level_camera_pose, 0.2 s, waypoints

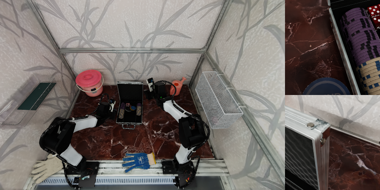R 45 675 608, -43 45 78, 88 1 48, 57. L -236 828 512, 18 70 69, 95 6 -30, 46. Camera 886, 0 77 64, 100 0 0
R511669402457545578588501548057 L441707378518570569595506470046

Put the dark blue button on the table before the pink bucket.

R511669402457545578588501548056 L430705381511563577598505482041
